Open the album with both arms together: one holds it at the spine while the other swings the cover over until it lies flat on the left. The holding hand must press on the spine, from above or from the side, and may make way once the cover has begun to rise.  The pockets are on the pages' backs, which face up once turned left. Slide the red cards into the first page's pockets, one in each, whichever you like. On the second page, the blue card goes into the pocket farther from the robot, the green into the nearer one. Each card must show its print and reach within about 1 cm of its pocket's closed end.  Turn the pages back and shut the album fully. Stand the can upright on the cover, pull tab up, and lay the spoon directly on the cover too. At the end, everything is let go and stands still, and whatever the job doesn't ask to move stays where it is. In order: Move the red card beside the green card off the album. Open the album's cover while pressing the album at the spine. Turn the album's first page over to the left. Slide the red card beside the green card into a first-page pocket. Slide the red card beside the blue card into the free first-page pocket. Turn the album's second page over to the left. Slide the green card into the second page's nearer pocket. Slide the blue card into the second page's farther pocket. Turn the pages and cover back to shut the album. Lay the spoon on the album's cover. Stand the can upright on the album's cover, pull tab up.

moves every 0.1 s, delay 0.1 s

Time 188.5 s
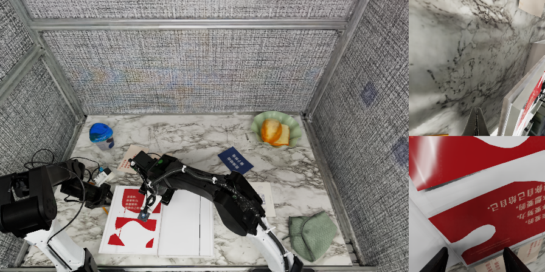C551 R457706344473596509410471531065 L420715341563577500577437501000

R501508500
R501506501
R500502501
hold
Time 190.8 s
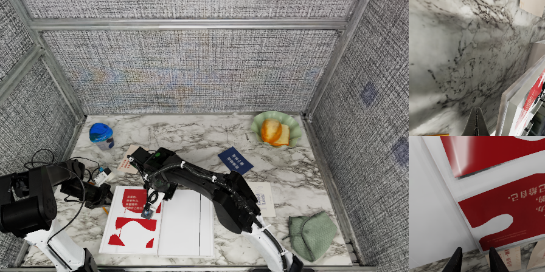C551 R464704344488599505406487532032 L420715341563578500578437501000

R510505491497500494500
R506501494498500497500
R503499495
R503499496
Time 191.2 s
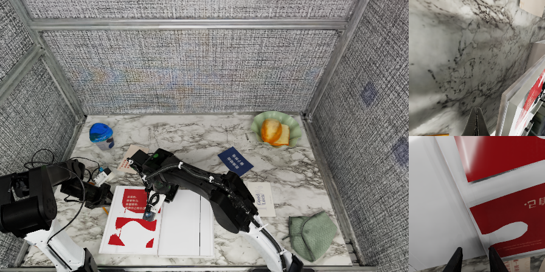C551 R466706342493600503406493532031 L420715341563578500578437501000

R502499496
R501499497
R500499498
hold
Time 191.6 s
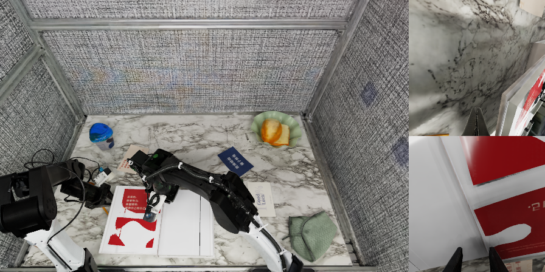C551 R467706341495600502405494532031 L420715341563578500578437501000

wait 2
R498502499 L499500499
R497504497500499500500 L498500498
R497505497 L498500498
R498507498 L496500497
R498510500 L496500496500499499500
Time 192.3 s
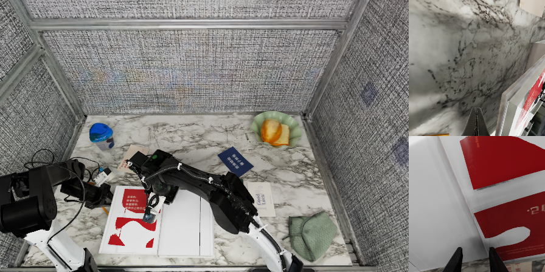C551 R466706340495600502405494532031 L420715341563578500578437501000

R499512501 L495500495
R499514501 L494500494
R500514500 L495501494
R500513500 L496501495
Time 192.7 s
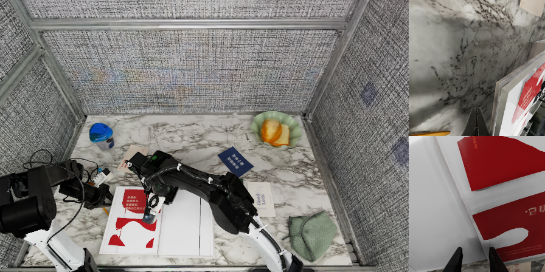C551 R466706340494600502405494531031 L419715340564577501577436502000

R500512500 L497501495
R501511500 L497501496
R501510500 L497501496
R501510499 L498501496
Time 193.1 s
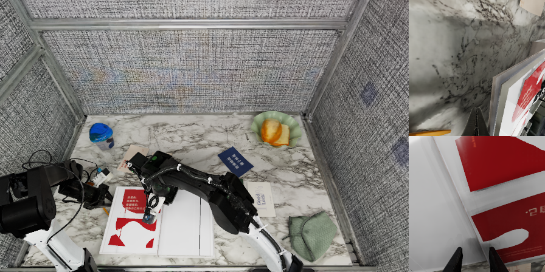C551 R465707341494600502405493531031 L419715340564577501577436501000

R501509500 L498501496
R500506500 L499501498
R499502500
hold
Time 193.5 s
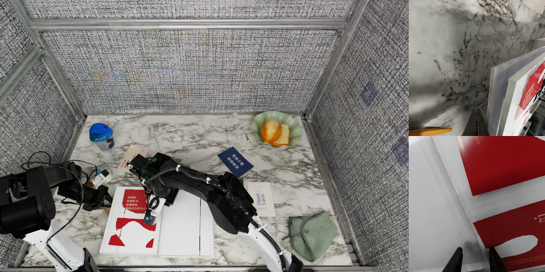C551 R466709340495600502405494531031 L418715339564577500577436502000

hold
R498500500
R496500500
R493500500
R492499500
R492499499
R494500498
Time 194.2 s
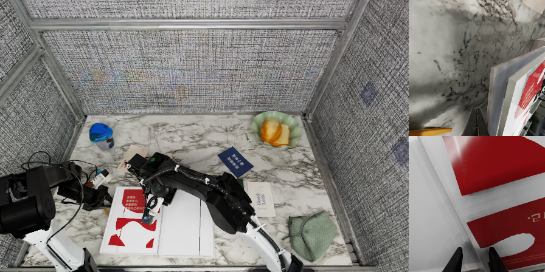C551 R464709341494600502405493531031 L418715339564577500577436502000

R494499497
R491499497
R491499498
R492500498
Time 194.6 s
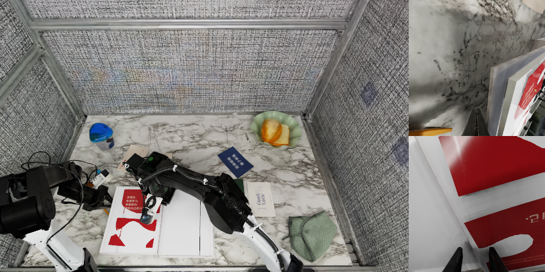C551 R463709341496600502405496532031 L418715339564577500577436502000

R493499497
R492497497
R492494498
R492491498
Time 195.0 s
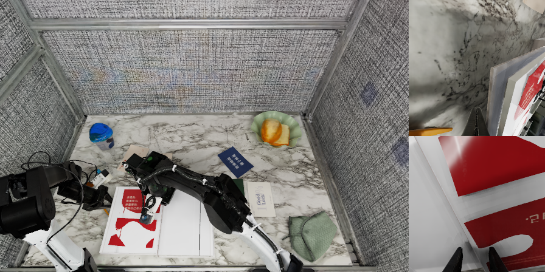C551 R463709341497600502405496532031 L418715339564577500577436502000

R493486498
R494483498
R497485498
R501489497
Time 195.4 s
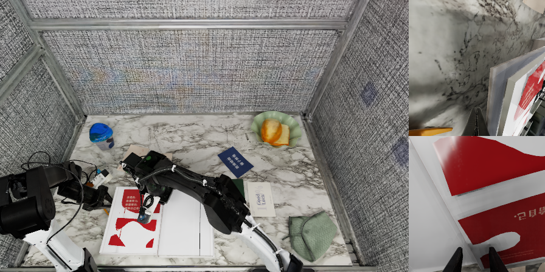C551 R461707341495600503405494531031 L418715339564577500577436502000

R502492497
R501492498
R501492498
R500492498
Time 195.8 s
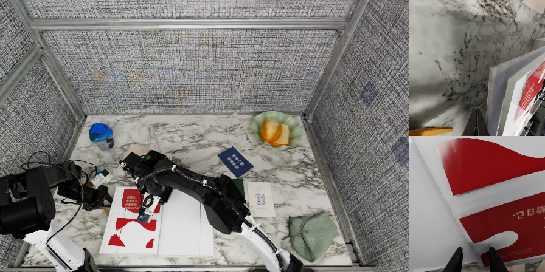C551 R462706341495600502405495531031 L418715339564577501577436502000

R501494498
R501496498
R501498499
R500498500
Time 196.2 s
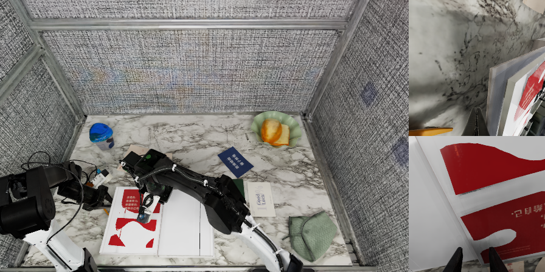C551 R462705340495600502405495531031 L418715339564577501577436502000

R500498500
R499498500
R499498501
R499498501
R499498501
R499498500
hold
R506500500
R511502500
R513502500
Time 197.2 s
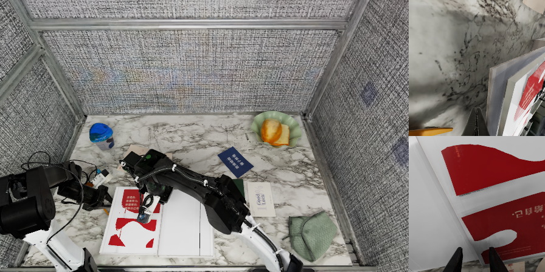C551 R463706340496600501405496531031 L418715339564577501577436502000

R507498502502499503500
R500495505503499505500
R499494506503499505500
R498497506503499504500
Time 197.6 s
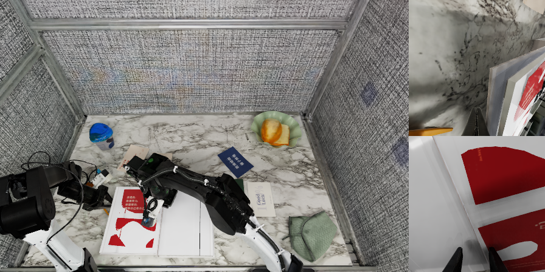C551 R465708338498600500405498531031 L418715339564577501577436502000

R500499506502499503500
R500500505502499503500
R500503505502499503500
R500503505502499503500
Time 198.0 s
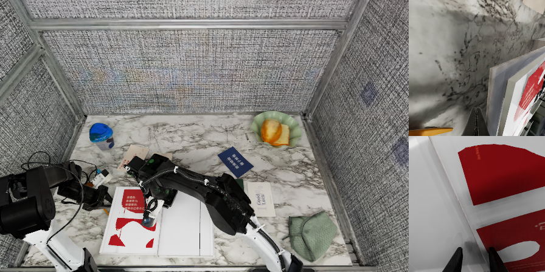C551 R465709338497600500405497531031 L418715339564577501577436502000

R500503505
R500503505
R500503505
R500503505
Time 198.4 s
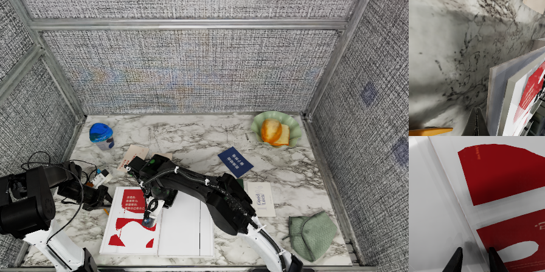C551 R465709338496600501405496531031 L418715339564577501577436502000

R500503505
R500503505
R501502504
R501502504
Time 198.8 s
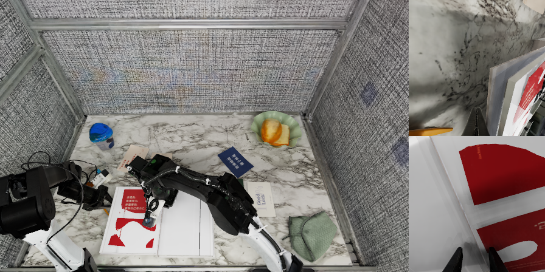C551 R465709338494600500405494530031 L418715339564577501577436502000

R501502503
R501502503
R501502502
R501502502
R501502502
R501502502
R501502502
R501502502
R501502502
R501502501
R501502501
R501502501
R501502500
R501502500
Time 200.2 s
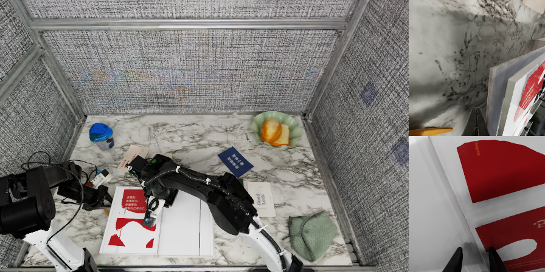C551 R465709339494600501405493530031 L418715339564577501577436502000

R499502500
R497501500
R495501500
R493501499
R491501496
R491501492496500499500
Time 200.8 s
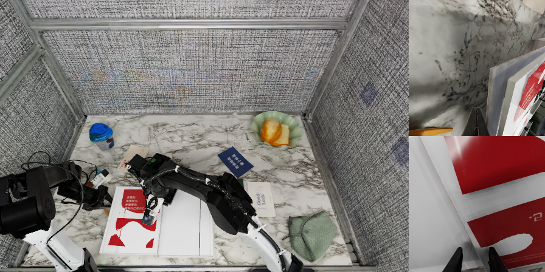C551 R464709342493600505405492530031 L418715339564577501577436502000

R490501490496500499500
R490501488496499500500
R491501488496499500500
R492501489496499501500
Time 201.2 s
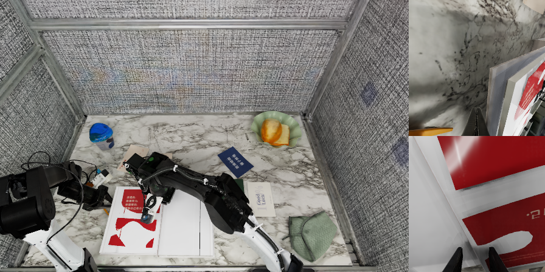C551 R463709342495600505405494531031 L418715339564577501577436502000

R492499489496500501500
R492498489496500501500
R492494489496499501500
R492490489496499502500
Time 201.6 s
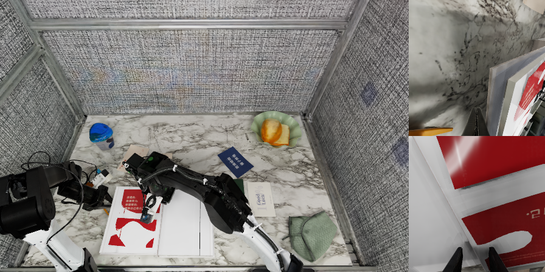C551 R463709343496600505405495531031 L418715339564577501577436502000

R493486488496499502500
R494482487496499503500
R494483486495499502500
R497487485495499501500
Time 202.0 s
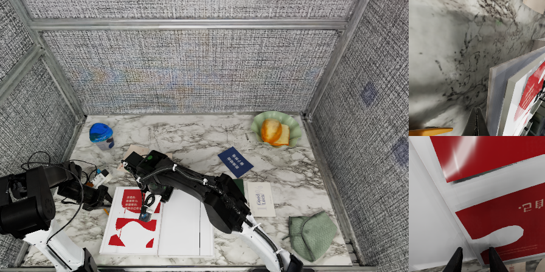C551 R462708344496600507405494531031 L418715339564577501577436502000

R497488484495499501500
R499492483494499500500
R499492483494499500500
R499492483494499500500
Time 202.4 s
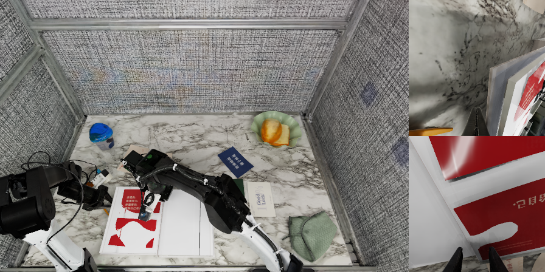C551 R462706344495600507405493531031 L418715339564577501577436502000

R498493486495499501500
R498496488496499501500
R498497491497499501500
R498497495
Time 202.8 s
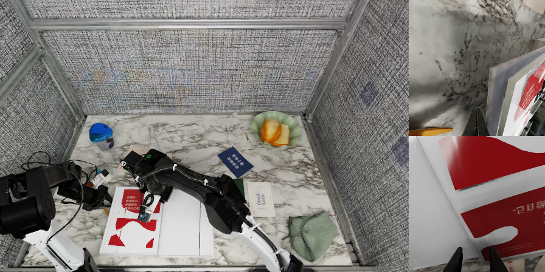C551 R462705341496600503405495531031 L418715339564577501577436502000

R499497499
R499497501
R499497502
R499497502
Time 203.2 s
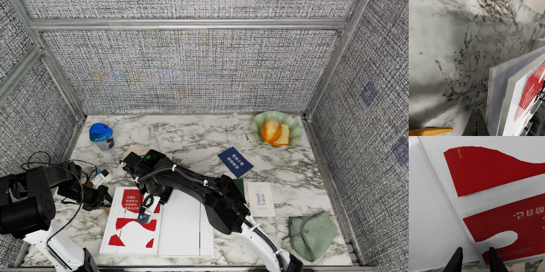C551 R462705340495600501405495531031 L418715339564577501577436502000

R499497502
R499497502
R499497502
R499497502
R499497502
R499497502
R499498502
R499498501
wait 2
R504500512
R507500520
R508501523
R511505523
R511512515498499497500
R510520504497498495500
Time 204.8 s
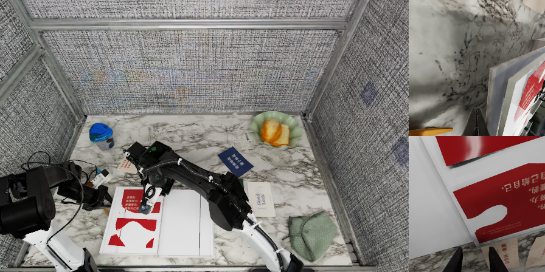C551 R462701347490599505406489532031 L418715339564577501577436502000

R509525498496497495500
R508528496496498495500
R507529496496498495500
R503524499498499497500
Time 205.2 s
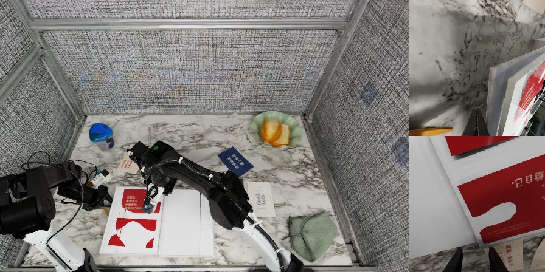C551 R464704348492600504405491531031 L418715339564577501577436502000

R502522500498499498500
R503523499498499497500
R503520498498499497500
R504518498498499497500
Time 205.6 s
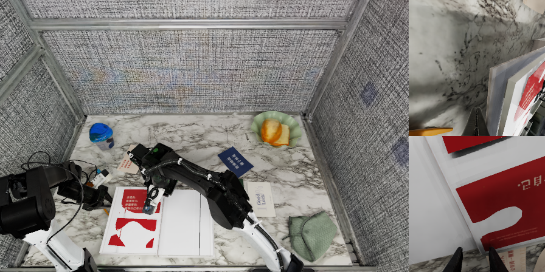C551 R464706348492600504405491531031 L418715339564577501577436502000

R504517498498499497500
R505516497497499497500
R505514497498499497500
R505514497497499497500
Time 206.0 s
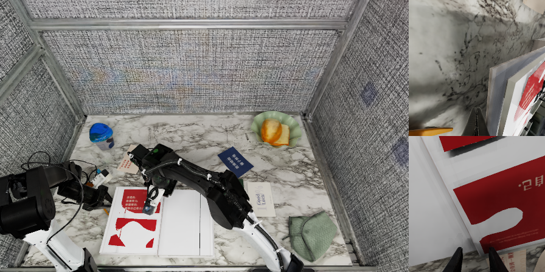C551 R464707348492600504405491531031 L418715339564577501577436502000

R504512498498499497500
R502508499
R502508499
R502508499
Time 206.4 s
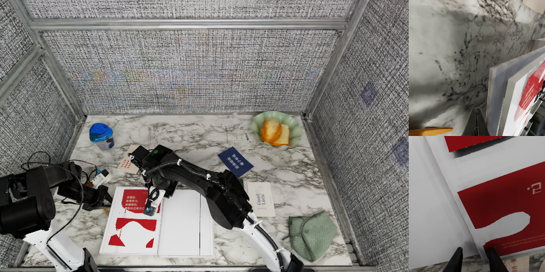C551 R464708348493600503405492530031 L418715339564577501577436502000

R502506499
R502504499
R501504499
R501504499
R501504499
R501504500
R501503500
R501503500
R501503499
R501503499
R501503500
R500503500
R498503500
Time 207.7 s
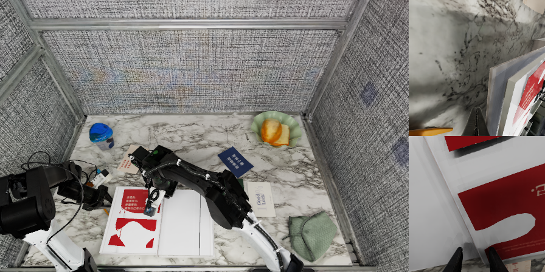C551 R464709348494600503405493530031 L418715339564577501577436502000

R497503499
R496503499
R494502500
R493502500
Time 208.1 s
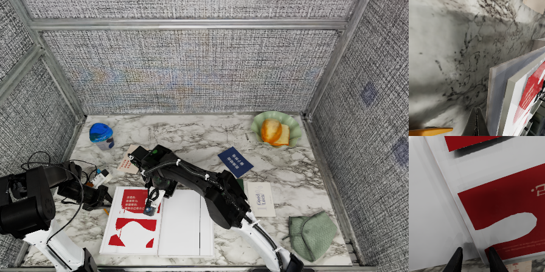C551 R464709348495600502405494530031 L418715339564577501577436502000

R492502500
R491502500
R490502501
R489502502
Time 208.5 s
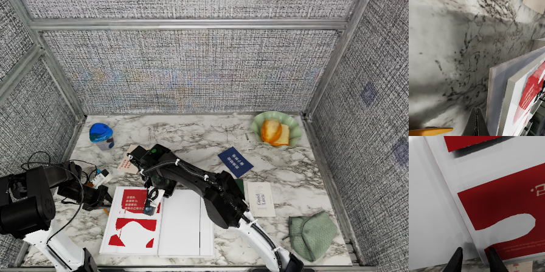C551 R464709348496600501405496530031 L418715339564577501577436502000

R489502501
R489502501
R489503501502500503500
R489502501502500503500
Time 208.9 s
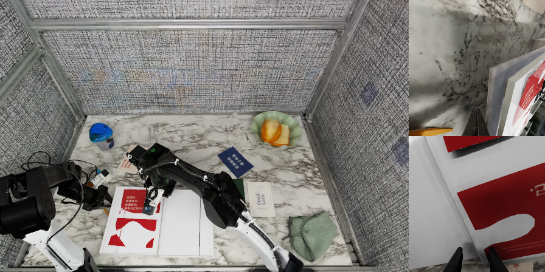C551 R464709348497600500405497531031 L418715339564577501577436502000

R489503501502500503500
R489503501502500503500
R489502501502500503500
R489503501502500503500
R489503501502500503500
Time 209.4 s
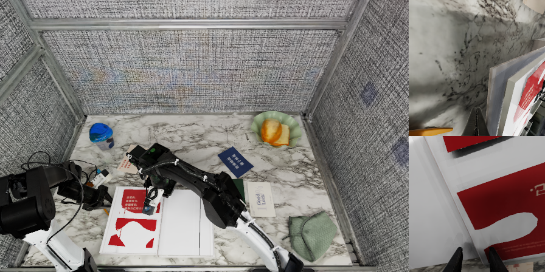C551 R464709348497600500405498531031 L418715339564577501577436502000

R489503501502500503500
R489503501502500503500
R489502501502500503500
R489503501502500503500
R489503501502500503500
R489503501502500503500
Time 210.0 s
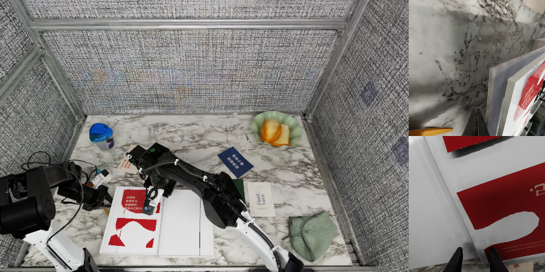C551 R464709348497600500405498531031 L418715339564577501577436502000

R488502501502500503500
R487502501502500503500
R486502501502500503500
R485502501503500504500
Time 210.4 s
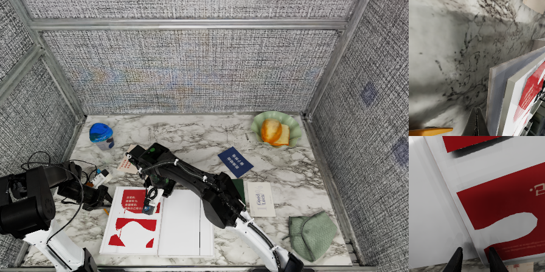C551 R464709348498600499405498531031 L418715339564577501577436502000

R484501501503500504500
R485501501503500504500
R485501501503501504500
R487501500503501503500
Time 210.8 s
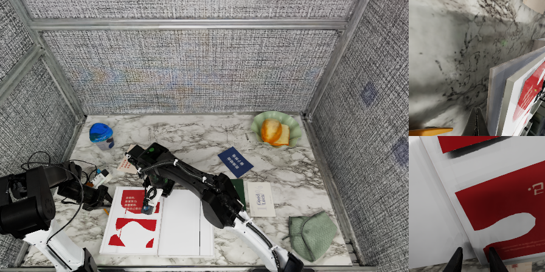C551 R463709348498600499405498530031 L418715339564577501577436502000

R487501500503500503500
R487501501503500503500
R487501501503500504500
R487501501503500504500
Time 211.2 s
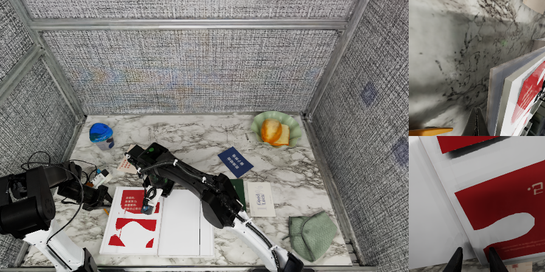C551 R463709348498600499405498531031 L418715339564577501577436502000

R487501501503500504500
R488501501503500504500
R488501501502500504500
R488501501502500504500
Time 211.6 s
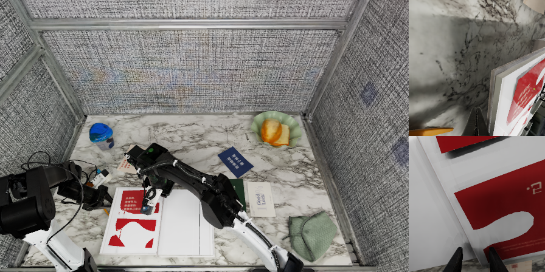C551 R463709348498600500405498531031 L418715339564577501577436502000

R489500501502500504500
R489501501502500504500
R489500501502500504500
R489500501502500504500
R489500500502500504500
R489500501502499504500
R489501501502499504500
R489501501502499504500
R489501501502499504500
R488500501502499504500
R487500501502499504500
R486500501502499504500
R485500501502499504500
R485500501502499504500
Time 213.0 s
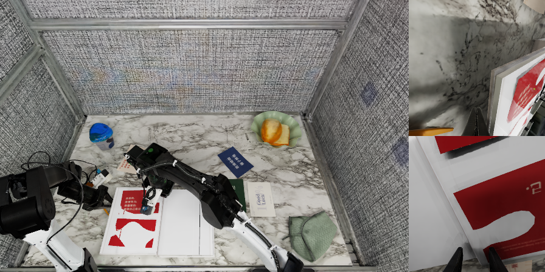C551 R463709348499600500405499531031 L418715339564577501577436502000

R485501501502500504500
R485501501502500505500
R485501501502499505500
R485501501502499505500
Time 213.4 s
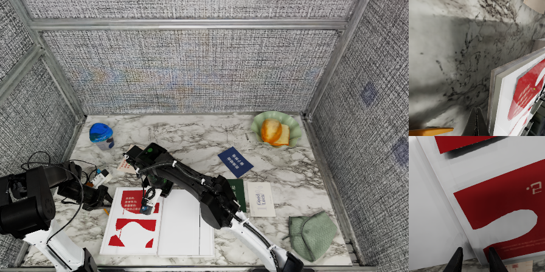C551 R463709348500600500405500531031 L418715339564577501577436502000

R485501501502499505500
R485501501502499505500
R485501501502499506500
R485501501502499506500
